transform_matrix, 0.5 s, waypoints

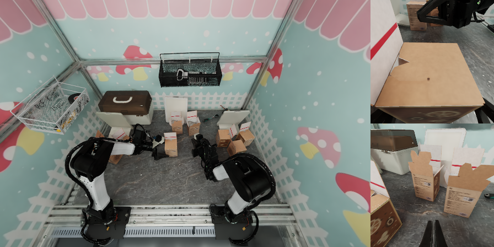R 369 -125 109, 86 47 -18, 48 -88 0, 2. L 341 38 57, 2 -94 -33, -100 -4 4, 93. Camera -55 -76 795, 63 0 -77, 0 -100 0
right matrix: 0.159 0.479 0.863 0.369 0.085 -0.878 0.471 -0.125 0.984 -0.001 -0.180 0.109; gripper: 0.002
left matrix: 0.052 -0.998 0.021 0.341 -0.332 -0.037 -0.943 0.038 0.942 0.042 -0.333 0.057; gripper: 0.093

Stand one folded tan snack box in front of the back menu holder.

left matrix: 0.037 -0.999 0.031 0.347 -0.322 -0.042 -0.946 0.030 0.946 0.025 -0.323 0.057; gripper: 0.073
